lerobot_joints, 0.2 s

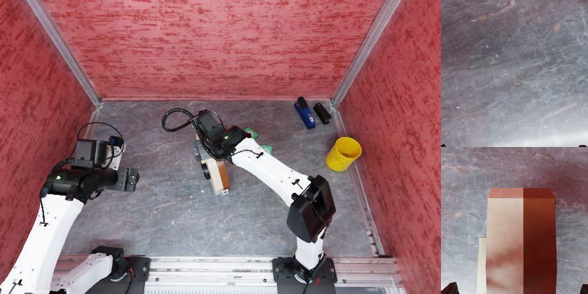R joints 44 108 99 -50 11 19, 366 5 196, 51 21 -84, 37 -93 0, 80. L joints -6 60 63 -63 2 2, 246 273 215, 48 -7 -88, -15 -99 0, 89. Camera -83 -38 924, 52 1 -85, 1 -100 -1
{"right_j1.pos": 44.2, "right_j2.pos": 107.7, "right_j3.pos": 99.4, "right_j4.pos": -49.7, "right_j5.pos": 10.9, "right_j6.pos": 19.4, "right_grip.pos": 84, "left_j1.pos": -6.0, "left_j2.pos": 60.2, "left_j3.pos": 63.0, "left_j4.pos": -63.5, "left_j5.pos": 1.5, "left_j6.pos": 1.7, "left_grip.pos": 94}

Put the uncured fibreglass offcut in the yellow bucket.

{"right_j1.pos": 44.4, "right_j2.pos": 106.6, "right_j3.pos": 98.9, "right_j4.pos": -50.0, "right_j5.pos": 11.3, "right_j6.pos": 19.8, "right_grip.pos": 84, "left_j1.pos": -6.0, "left_j2.pos": 60.2, "left_j3.pos": 63.0, "left_j4.pos": -63.5, "left_j5.pos": 1.5, "left_j6.pos": 1.7, "left_grip.pos": 94}
